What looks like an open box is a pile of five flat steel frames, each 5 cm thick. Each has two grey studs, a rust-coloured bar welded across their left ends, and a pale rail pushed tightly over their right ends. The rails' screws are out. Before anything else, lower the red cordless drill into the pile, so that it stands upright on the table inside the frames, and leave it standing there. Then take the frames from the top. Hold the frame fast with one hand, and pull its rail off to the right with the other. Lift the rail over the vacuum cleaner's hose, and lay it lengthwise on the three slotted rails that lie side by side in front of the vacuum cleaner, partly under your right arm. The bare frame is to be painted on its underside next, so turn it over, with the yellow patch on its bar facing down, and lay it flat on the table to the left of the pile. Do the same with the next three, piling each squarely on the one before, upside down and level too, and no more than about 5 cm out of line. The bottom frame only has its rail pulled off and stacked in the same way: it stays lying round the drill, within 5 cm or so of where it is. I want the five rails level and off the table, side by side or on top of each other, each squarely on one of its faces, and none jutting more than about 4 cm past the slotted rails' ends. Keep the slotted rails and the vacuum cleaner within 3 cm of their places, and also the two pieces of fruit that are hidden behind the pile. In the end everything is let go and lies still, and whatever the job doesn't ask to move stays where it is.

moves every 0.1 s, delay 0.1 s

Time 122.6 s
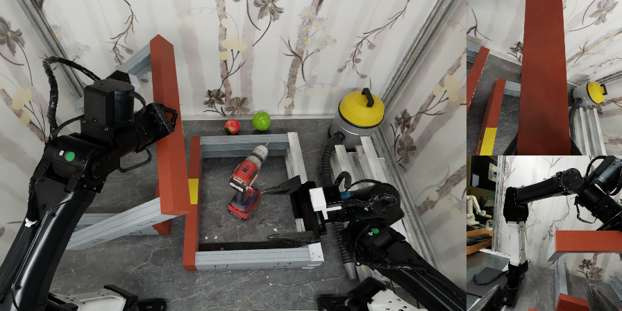C555 R515621304402486484487480597079 L463617363529553580584447504032

R501497499 L467543544501496525490
R501497499 L467540547502497525490
R501498501501501501500 L466538549503498524490
R501500503500502500500 L466536550504498523490
R502506512496507498490 L469534546505498519490
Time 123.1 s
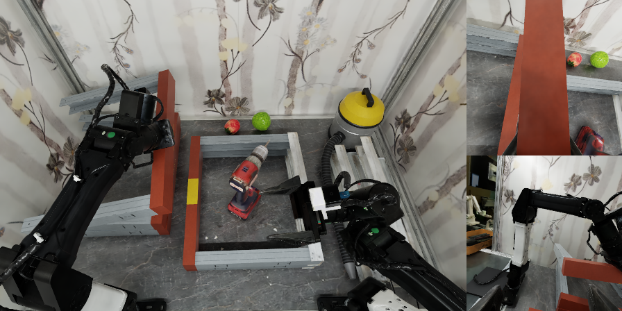C555 R515621304402487484487481597079 L452649376509573568598481507032

R504513521492512496490 L471531542507497516490
R506522534486520493494 L478523535509496510490
R507530544481525490500 L483516531511495505490
R509538551477529488500 L488506526513495501490
R511542555475531486500 L490500524514494498490
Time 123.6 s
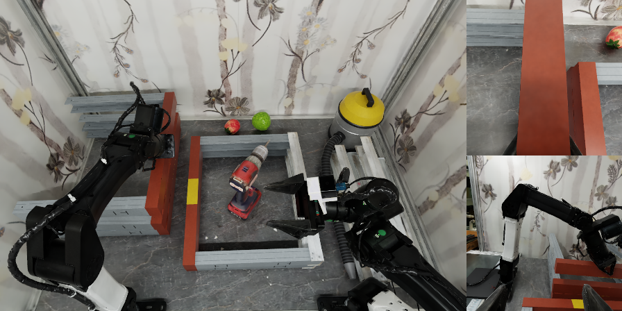C555 R517626312400493503503494600070 L446673384499579562600499503032

R514541554476533484500 L491494522513493497490
R517538552477533483500 L493492522513493496490
R521534550478533482500 L494492520511493495490
R525533549479532482500 L495494517509494495490
R529534546479532481500 L496494515507494494490
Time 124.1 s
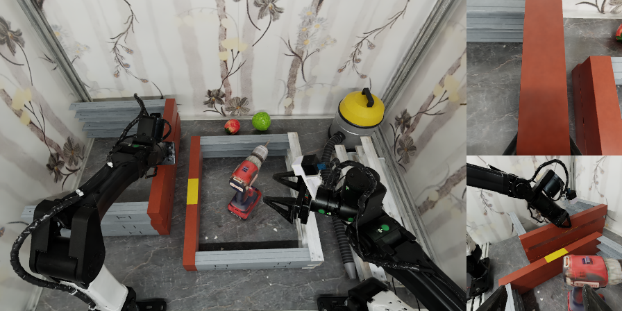C555 R522643331410520538542521588070 L445682384499578563600499503032

R531534543480531481500 L497494513506494494490
R533532540480531480500 L498491512506494494490
R535530538481531480500 L497490512506493494490
R537529536481531480500 L497489511506493494490
R539529534481532480500 L497489511505493494490
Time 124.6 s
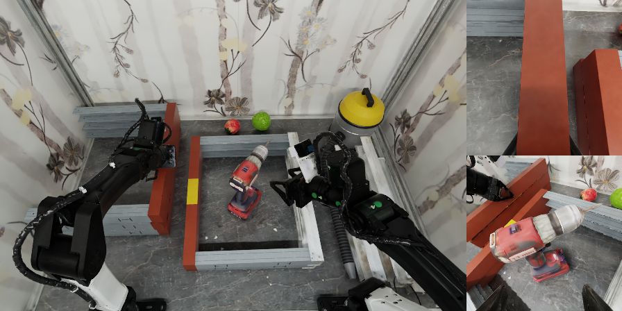C555 R532658346439556556577526558070 L445685384500579562600498502032

R540529531482532480500 L498486508505493494525
R541529529482531479500 L498483506504493494525
R539526526484529480500 L497476498504494495522
R537523524485527482500 L497469490503494496500
R530516518489522486500 L500459477502495497500
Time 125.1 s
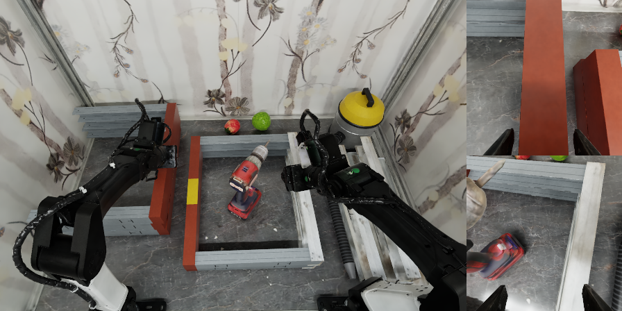C555 R544672357478582553597512521070 L445685384500579562600498502056

R524510513493518489500 L503452466502496498500
R516503508497512493500 L512457455499495500500
R510497506500507496500 L520467446497495501500
R505495506501504498500 L529485437493494503500
R502494507502503499500 L531497431491492505500
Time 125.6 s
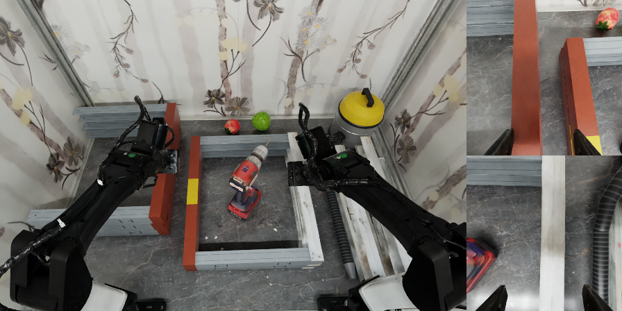C555 R551677359497589546600501504070 L452672370501579561600501496056

R501493508502502500500 L529506428492490507506
R500494508 L524509428493488507506
R500495506 L513509435496486506500
R500497503 L506507445498484505500
L498503462500484503500
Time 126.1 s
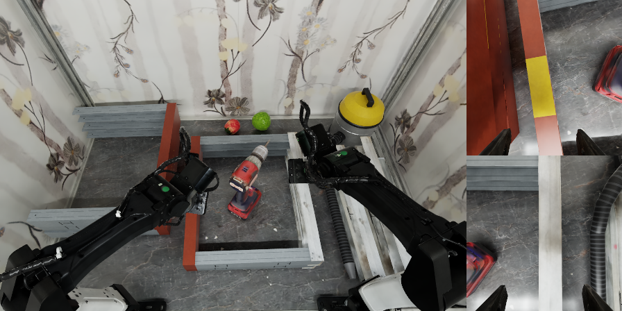C555 R551675361498588547600501502070 L470678341496586551598512487062

L494499474502484502500
L490495488503485500500
L488492496504486500500
L489491500504488499500
L490491501504490499500
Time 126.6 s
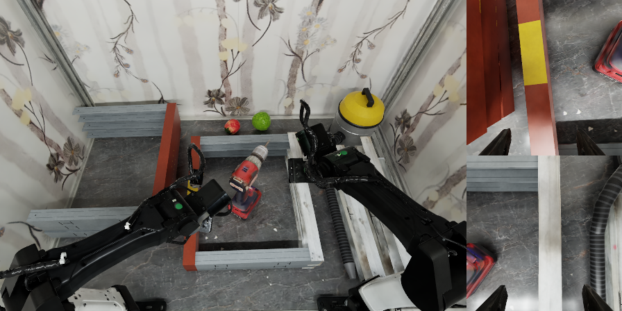C555 R551675361499588547600501502070 L472681332490587549598516493062

L492491501504491499500
L492491501504491499500
L494491501503492498500
L496492501503494498500
L499494502502496498500
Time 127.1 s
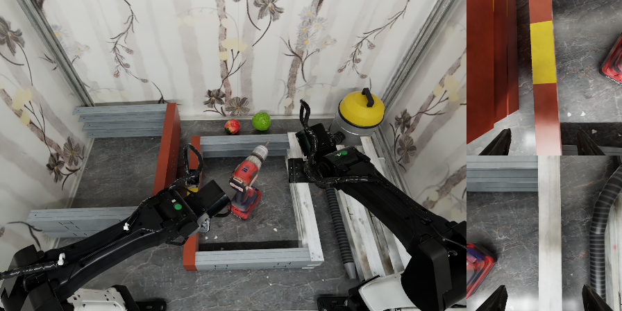C555 R551675361499588547600501502070 L469680332486586550599517498062

L501495502502497498500
L502496502
L503497502
L503497502
L502498501
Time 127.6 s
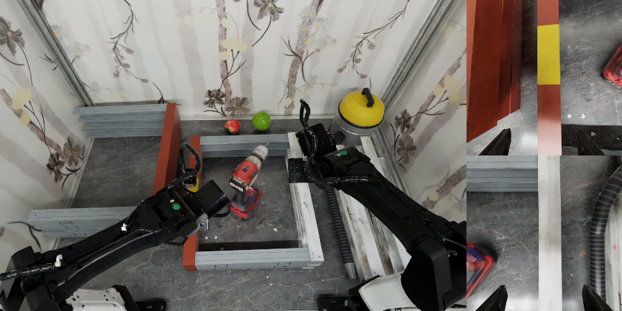C555 R551675361498588547600501502070 L469679332485585551599516503062

L502499501
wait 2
R502507502 L501507502
R503514504 L501514503
R505528510 L501528508
R505541512 L498541511499500501500
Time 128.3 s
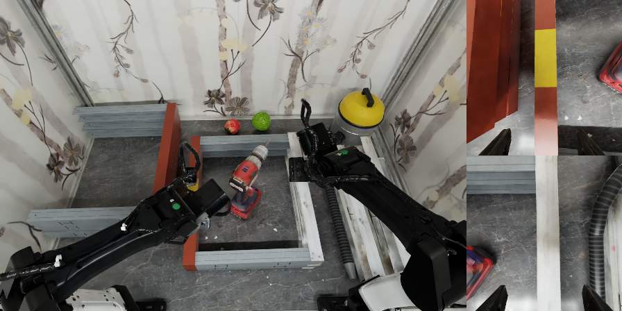C555 R552676362499588548600501501070 L470679333487584552599514503062

R504550514 L496550515
R501550517500497500500 L496551519
R497538518502496501500 L499543518499500499500
R495529517503496502500 L500534516499501497500
R495519512503497502500 L502524512499502494500
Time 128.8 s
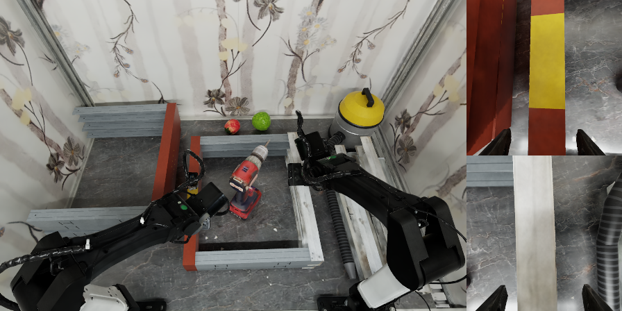C555 R555693368501589546600499500070 L468693338484584551599516504062

R496514507502497502500 L502520507499502492500
R497511501501497501500 L502517502498502491500
R498510498 L502514499498502491500
R498510496499498501460 L502510498498502491460
R499510495498498501460 L502507498498502492460
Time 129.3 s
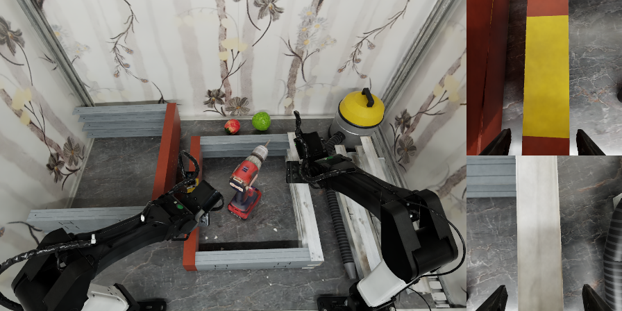C555 R554694372500587549600500500060 L468697341490585552600508505052

R499511494498498500460 L502507497498502495460
R501511494498499500465 L499508497498502498468
R502511494498499500466 L498508496498501498468
R503510494497500499466 L498508496498501499468
R508509494497503497490 L494508495497500500490
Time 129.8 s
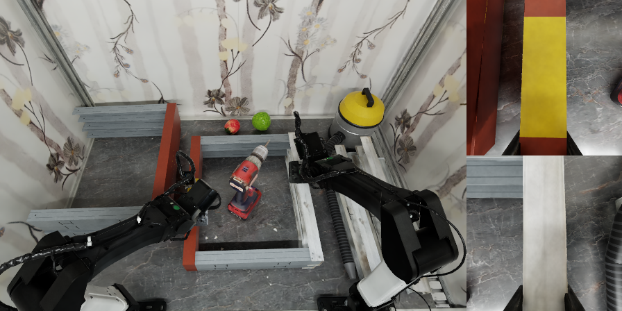C555 R553694372499587550600501502035 L468697342495585552600503504033

R513509493497505496490 L491509493496498502490
R522508493498509493490 L485511491495495504490
R530506493498513490490 L478513489494493507490
R540505493498517486490 L472515486493491509490
R549504492498521483490 L465517483492488511490
R557502492499525480490 L459520481491486513490
R566501492499529477490 L454521479491483514490
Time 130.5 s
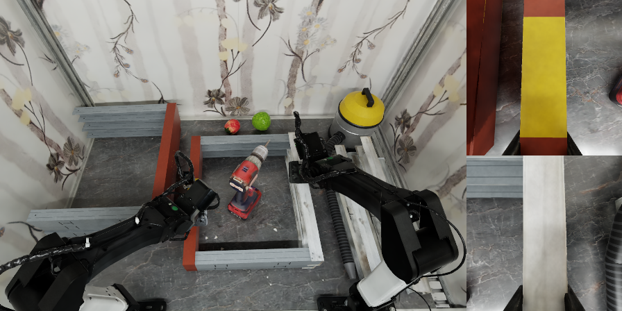C555 R554694372499587550600500502035 L468697342496585552600502504033

R571500492499531476490 L450522478490482515490
R573499491499532475490 L447523477490481517490
R566499491499527478490 L447524477490482517490
R556499490498521481490 L449524476489483517490
R531500490497508487490 L454524476489487517490
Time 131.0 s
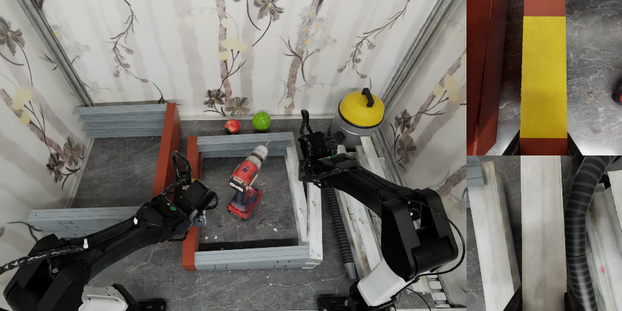C555 R567694372521585549597488480035 L467698341495585552600502507033

R517501490495500489490 L458525475488490517490
R513502490494494490490 L462525474487494517490
R511502490493489490490 L465526473486498517490
R508503491492485491490 L468527472485501517490
R505503491492481493490 L472528471484504517490
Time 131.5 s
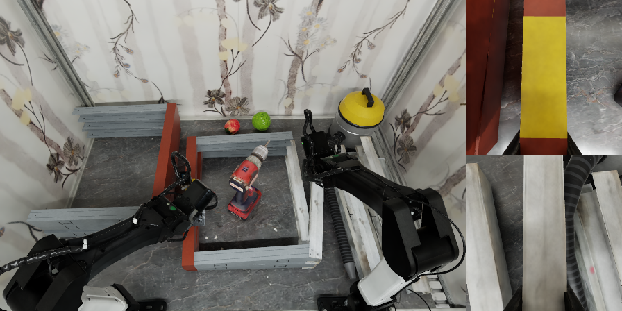C555 R569694372523585548597485480035 L466698341495585552600502507033

R502502491492478493490 L474527471484506517490
R500502490491475493490 L477527471484508516490
R501501489491476491490 L481523475486507514490
R503500488492477491490 L485520479488507512490
R504495489494482492490 L491514485492506509490
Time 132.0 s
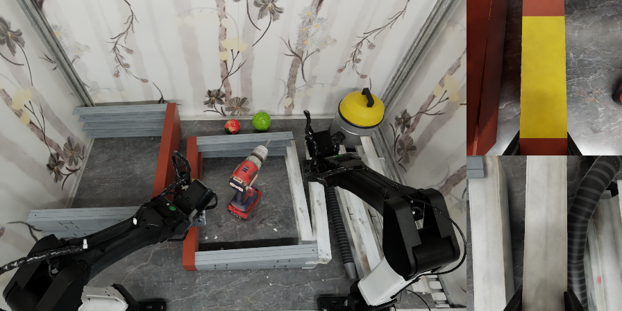C555 R568695373514587548599485496035 L467698341495585552600502506032

R503488492497490496490 L498509492495504504490
R502478498501497499490 L501506494496503503490
R503470502504502501490 L504504498498503501490
R503466505506503502490 L505503498498503501490
R502464508508503502490 L504503499
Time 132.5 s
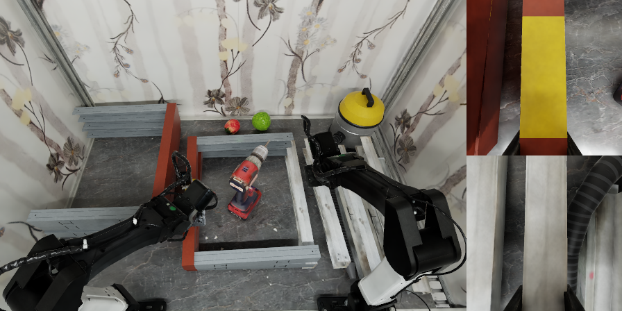C555 R570696370515589543598480507034 L467698341495585552600502506032

R500469507507503502490 L504503499
R500475505506502501490 L504503499
R500478504505502501490 L504503499
R500478504505501501490 L504503499
R500478504505501501490 L504503499
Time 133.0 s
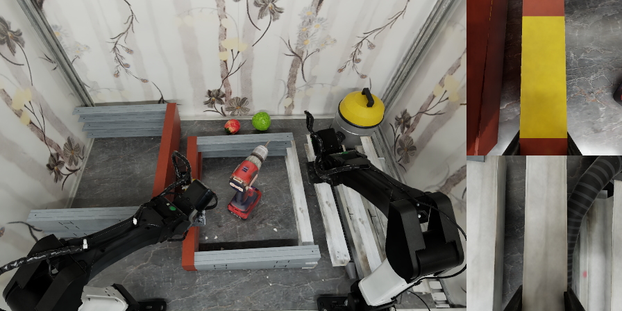C555 R570693371515589544598481505034 L467698341495585552600502506032

R499478505506501501490 L503503499
R499480505506501501490 L502503498
R500486504504501500490 L501503497
R500494502 L500503497
L500503496
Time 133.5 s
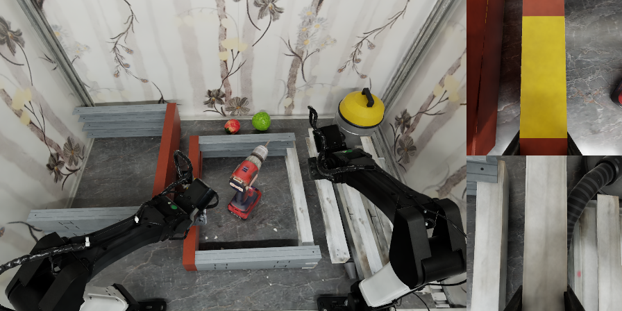C555 R570688372514586548598482503034 L468698342496586552600502504032

R500503499 L500503496
R500503499 L499503496
R500502500 L499503496
R500502500 L499502497
R500503500 L498502497
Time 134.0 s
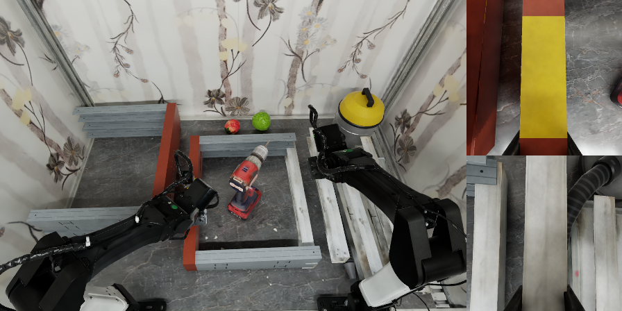C555 R570687372515586548598482502034 L468698342496586552600502504032

R500502500 L498502497
R500502500 L498502497
R500502500 L498502497
R500502500 L498502497
R500502500 L498502497
R500502500 L498502497
R500502500 L498502498
R500502500 L499501498
R500502500 L499502498
R500502500 L499502498
R500495500 L501494506504497497490
R501488500 L503486514508494494490
R511477498500498501490 L504482517510493492490
R519469497501497502490 L505478519511492491490
R535468489501496503490 L505478519511492491528
R543466482502494504490 L505479519511492491528
R540475476502492505490 L506475517511492492525
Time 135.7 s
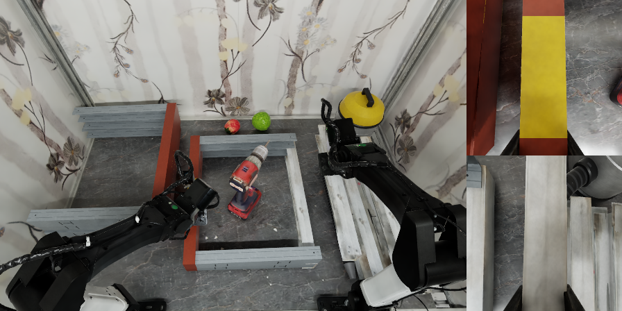C555 R579682372515587547598482501034 L468698342496586552600502504047

R533488472501491506490 L507472515511492493500
R516507471499491506490 L507465508510493496500
R504520472497492506490 L507459504509493499500
R495523481497493505490 L504450504511493498500
R492519491500494504490 L499445504512491496500
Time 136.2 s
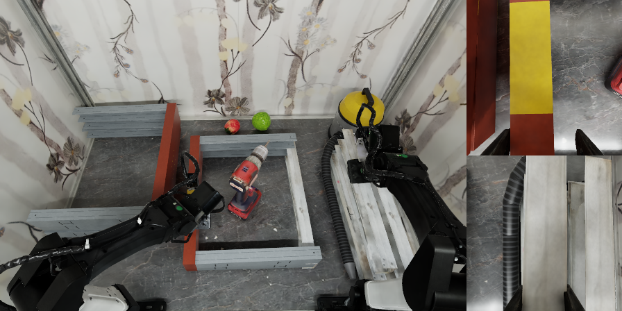C555 R594680362511588546599486502034 L471695338494587549600506500059

R492513498503495503490 L493441508514489488500
R493513499503496502490 L491439513516487482500
R493513496501497503490 L491440518518487475500
R493514493499497503490 L493440521518487469500
R493513491498497503490 L495438524519487465500
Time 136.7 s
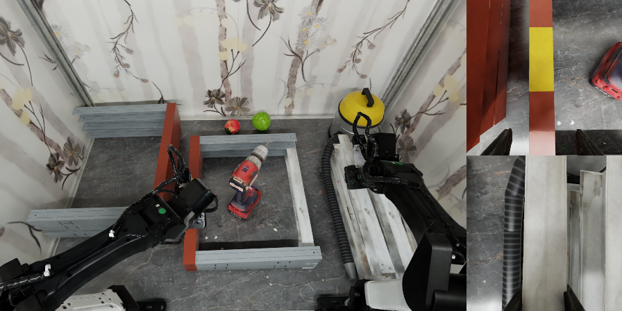C555 R593685362510588547599487504034 L468681335500585553600497504059

R493513491497497503490 L497437526521487462500
R493513490497497503490 L499437526522487461500
R493512489496497503490 L499435526523487460500
R493511489496497503520 L498429526524488460500
R493510488496497503520 L497424526526488459500
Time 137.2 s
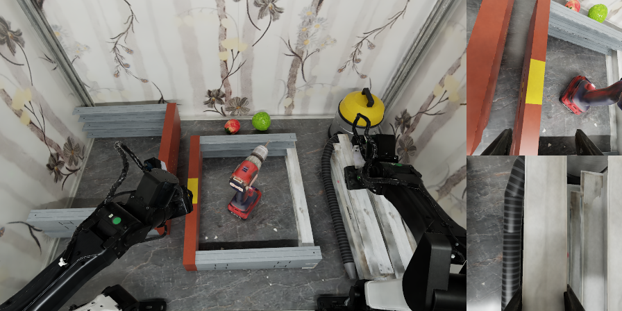C555 R593685362510587548599487504035 L464665338521573565592462513059

R493502485496497503518 L494420525527488458500
R493494482497497503500 L493418523527489458500
R492478476498497503500 L490414521528490458500
R491463473499496503500 L488411518529491458500
R481458471500491503500 L485407514530492458525
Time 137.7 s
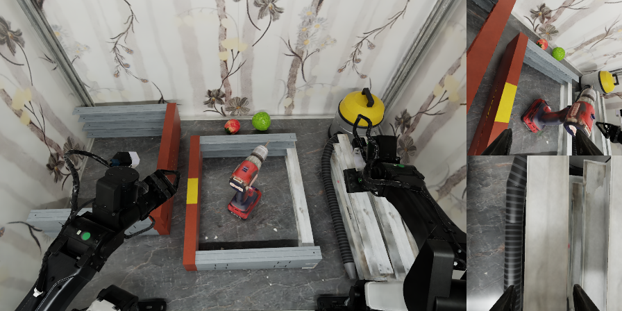C555 R592683358509589545599487505053 L459649343536549579568428514059

R471462468499486503500 L483404511531493459525
R451482461495476504500 L480400507532493459513
R435496458493468504500 L477398503533494460500
R424506457492462505500 L473396497534495460500
R422513455492460505500 L470394492535496461500
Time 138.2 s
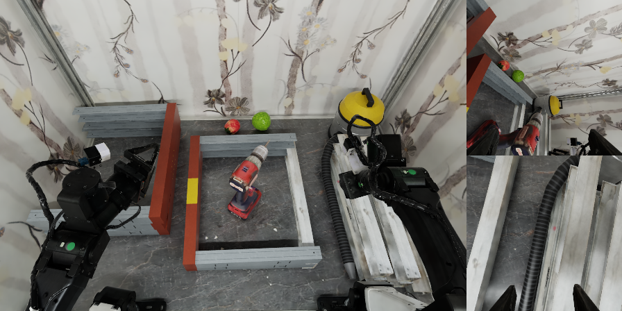C555 R579670349499588548595487527053 L451630347539518590532405504084

R424520451491459505500 L469395487535497463500
R426521450491458505500 L470396482535499465500
R428519449492458505500 L474406479532500470500
R429517448493458505500 L478417478530500475500
R431516446493459505521 L486430477526500482500
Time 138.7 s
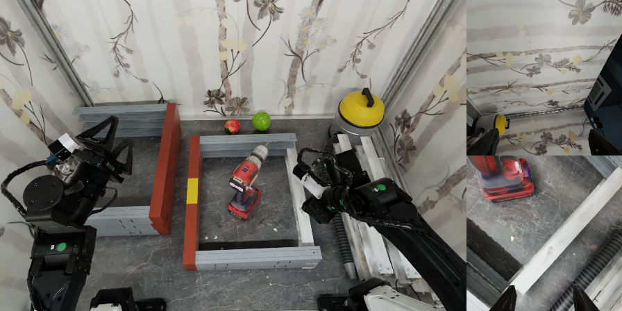C555 R548674334473590534568492573053 L440609348533484593496401485084

R434516445494459506521 L490441478523500488500
R436516447494460506511 L492449478520499492500
R437517447494461506500 L492453478519499494500
R446515453495466506500 L493456479519498496500
R454512459496470506500 L494457479519498496500
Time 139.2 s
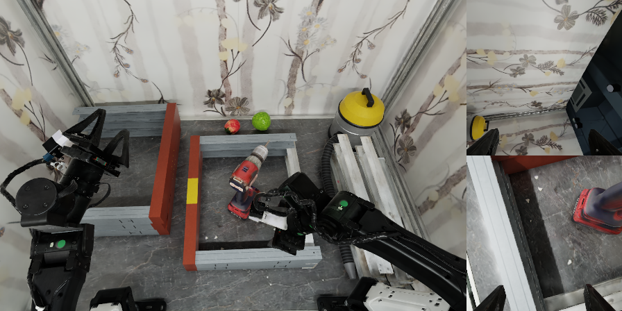C555 R522678314458590512522497598073 L438604348532476592485403480084

R469507471496479505500 L494457479518498497500
R479505479496486504500 L494459480518498497500
R488502487497491504500 L495463482516498498500
R492499490497494504500 L498466483515498499500
R494498491497495504500 L499471485513499500500
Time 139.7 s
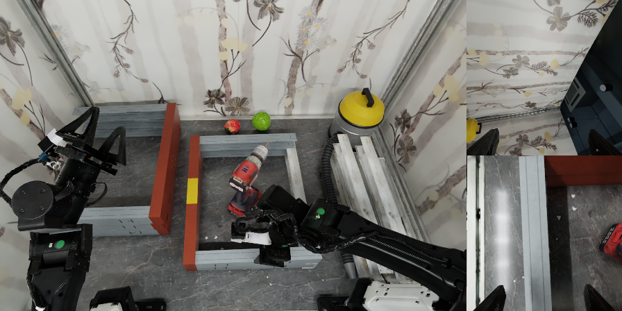C555 R513681307455589502502499600073 L437600346531471591482405476084

R496499491497496503500 L499476489511499500500
R496499491497496503500 L499483493508499500500
R496500490496496503500 L500488496505499501500
R497500492497496502500 L500493498503499501500
R499501493498497501500 L500496499
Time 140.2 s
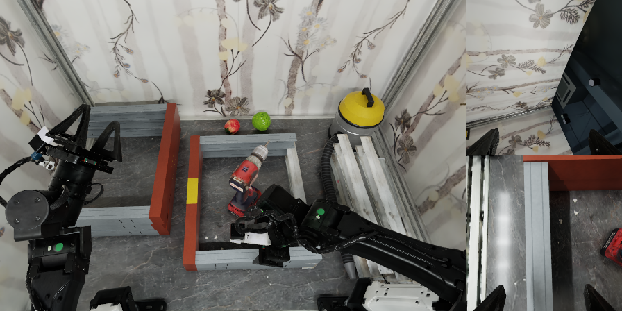C555 R512680306453588500500500600073 L437594343530462588482408466084

R500501496
R501502498
R502502499 L500502501
R502502499 L500502501
R502502500 L500502501
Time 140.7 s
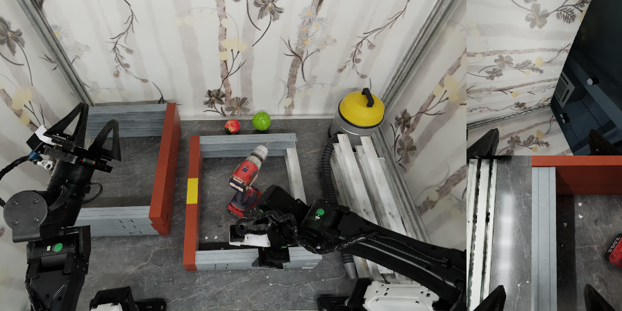C555 R511680305452588498497501600073 L437593343530461587483408465084

R502502500 L500502501
R502502500
R502502500
R502502500
R502501500
hold
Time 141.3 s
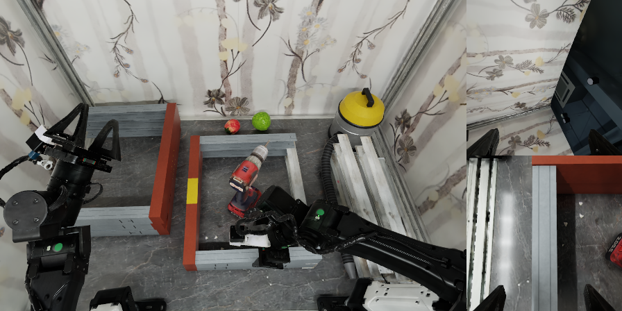C555 R511680305452588498497501600073 L437593343530461587483408464084

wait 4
R499507500
R496513500
R490525500
R483532502
R477537503
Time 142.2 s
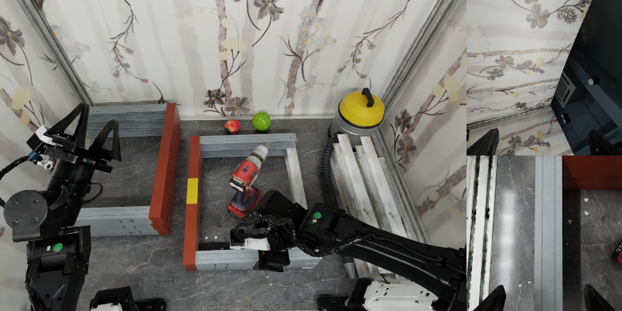C555 R511685304454588496496502600073 L436593343529461587483408465084

R474536505
R474527507502502504500
R476519508503502505500
R481510508503502504500
R485505507503502504500
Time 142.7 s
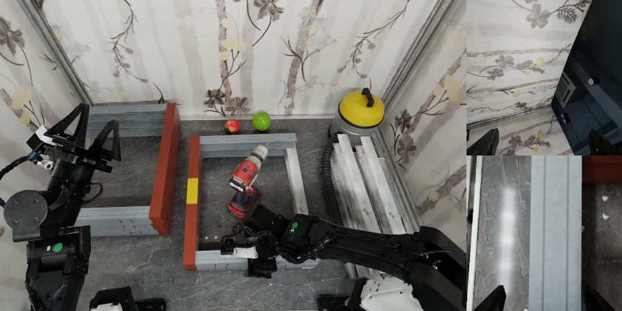C555 R505698303455589495495503600073 L437593343530461587483408465084

R490503506502502502500
R493502504
R495503503501502501460
R496503503500501501460
R496503503500501500460
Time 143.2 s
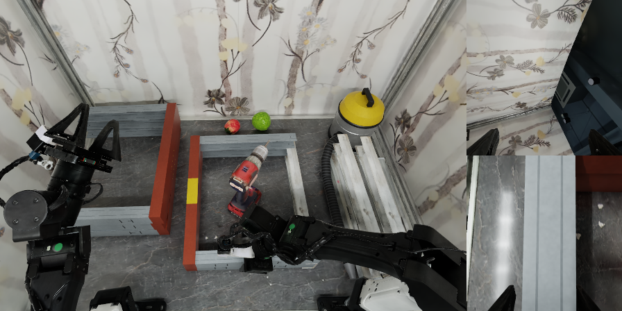C555 R503699304452588497496501600044 L437593343530461587483408465084

R498503501500501500466
R498503501500501500466
R498503501500500500467
R498503501
R498503501
R498503501
R498501501
R498499501
R498491502502500500490
R497482503
R494465506506500502490
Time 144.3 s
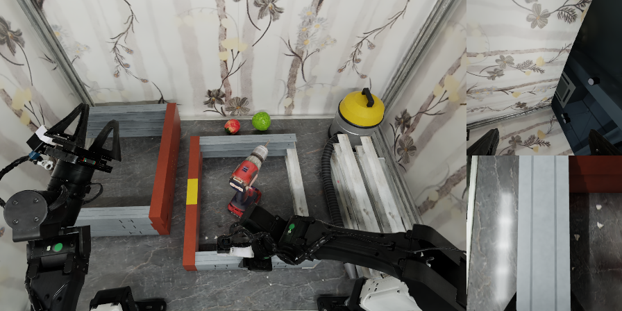C555 R503699304452588497497502600034 L437593343530461587483408465084

R491447510509500505490
R488433513512499511490
R483421517515499517490
R481418515514498524490
R482420513512498527490
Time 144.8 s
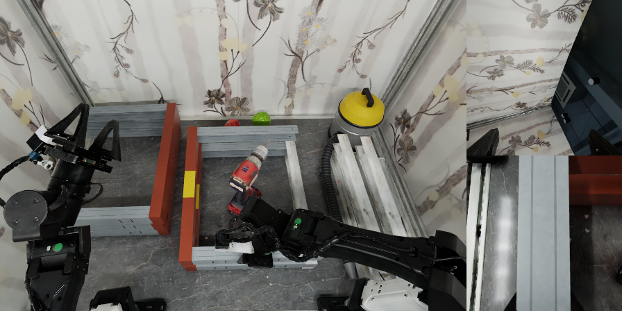C555 R502686304449586500497499600034 L437593343530461587483408465084

R483423510510497532490
R480421509509496536490
R479417508509495540490
R480417504509493542490
R484418501509492542490
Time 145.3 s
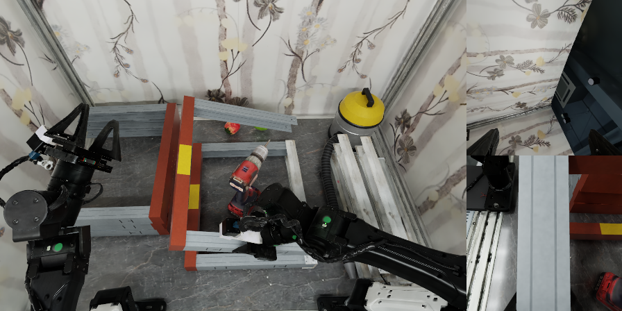C555 R499667305426568502498495600034 L437593343530461587483408465084

R486417499510491543490
R490415497511490544490 L506500498500503500500
R493413495512489545490 L511500496500505500500
R499412493514489545490 L528500489500512500500
R504411490515488545490 L543500483500518499500
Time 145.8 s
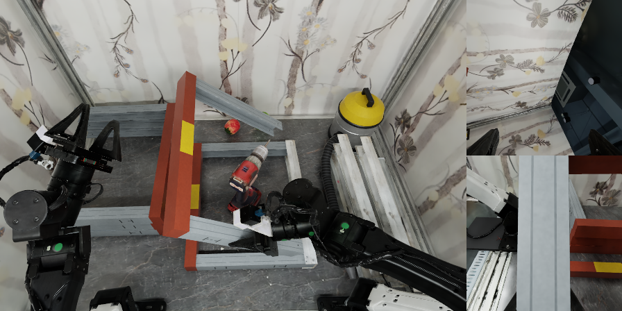C555 R497653305407537496495498600034 L438593343531462587483408465084

R508411489517489543490 L560501475500526499500
R512412488518489542490 L567502472499530500500
R513420488519491536490 L560505476498527500500
R514428488519493532490 L551505480498523500500
R513440488518495525490 L533504488498514500500
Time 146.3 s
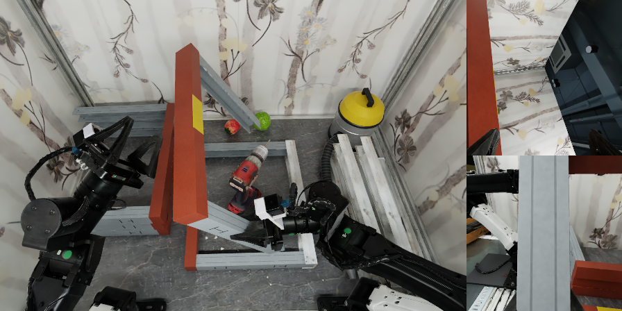C555 R498638304401504488488496599034 L462592332560460569471409472084

R511450490517497520490 L521504495498508500500
R510459493516499515490 L509502499499503500500
R509465495515500513490 L503500500
R508468496514501512490
R508469496514501512490
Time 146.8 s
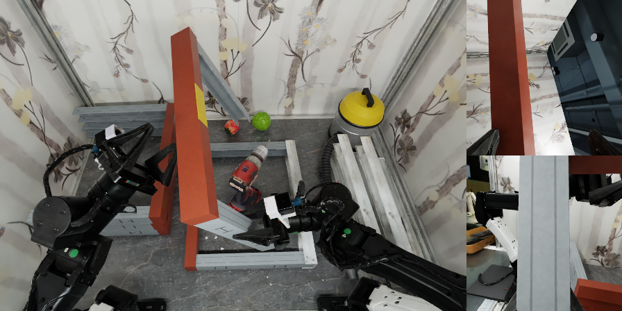C555 R499632302402494484484492598034 L469593330567461563468408477084

R508470496514501511490
R507474496512501509490
R504480497510501507490
R501487499506501505490
R500492500503500502490
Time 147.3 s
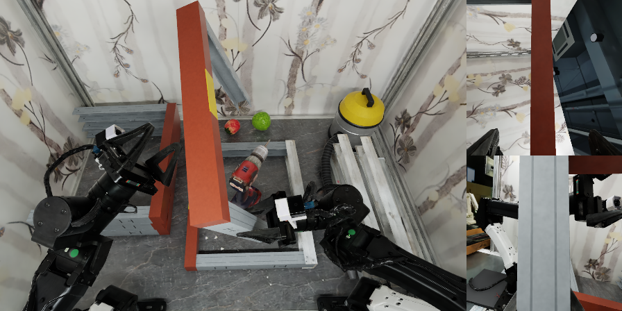C555 R502626301402487483486480597034 L469593330567461563468408477084

R499496501
R498498501
R498501502
R498504502
R498505502
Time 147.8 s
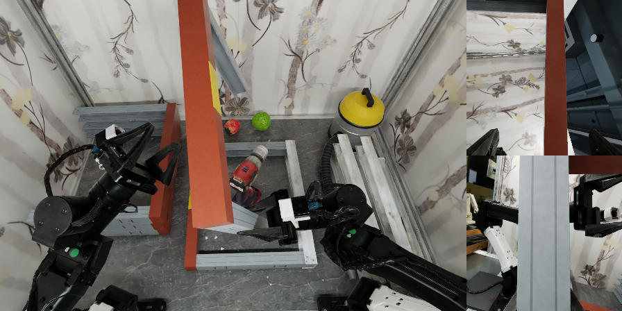C555 R502623301403485483487477596034 L469593330567461563468408477084

R498505502
R499504501
R499503501
R500502500
hold
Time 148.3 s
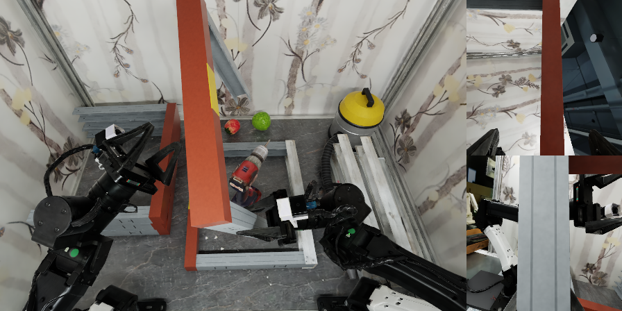C555 R501624301402486483486478597034 L469593330567461563468408477084

hold
hold
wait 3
L505496504
L509492508500500502500
L518485516500499503500
